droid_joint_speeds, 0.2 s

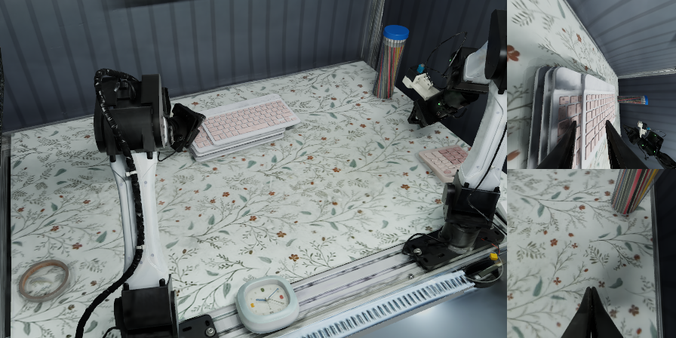R joints -36 96 49 -13 -25 -36, 347 -459 48, 62 10 -78, 14 -99 -1, 0. L joints -15 128 74 24 33 -56, 521 72 62, 56 -72 -41, 2 -49 87, 34. Camera -378 298 712, 69 -29 -66, -38 -92 0

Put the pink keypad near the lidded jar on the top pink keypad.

[0.00, 0.00, 0.00, 0.00, 0.00, 0.00, 1.00, 0.30, -0.17, -0.07, -0.36, 0.15, 0.40, 0.62]
